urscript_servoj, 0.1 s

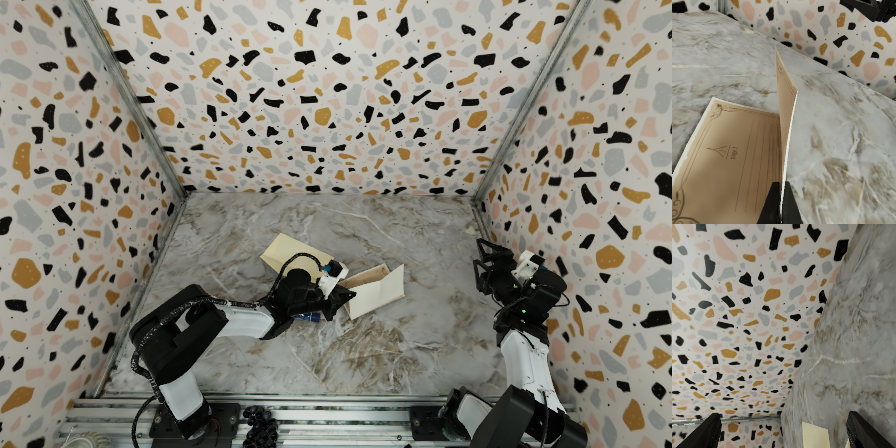R joints -33 64 32 18 -44 70, 343 -386 227, 96 21 -18, -14 -20 -97, 79. L joints -44 104 41 43 25 -10, 284 -65 110, 33 -90 -30, -86 -41 31, 1. Camera -85 -14 871, 63 -1 -78, 1 -100 1
servoj([-0.5781, 1.1245, 0.5520, 0.3140, -0.7662, 1.2250]) # right
rq_move(40) # right
servoj([-0.7731, 1.8090, 0.7110, 0.7574, 0.4331, -0.1757]) # left
rq_move(251) # left

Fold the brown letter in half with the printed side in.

servoj([-0.7227, 1.8663, 0.7501, 0.8172, 0.4854, -0.4218]) # left
rq_move(255) # left
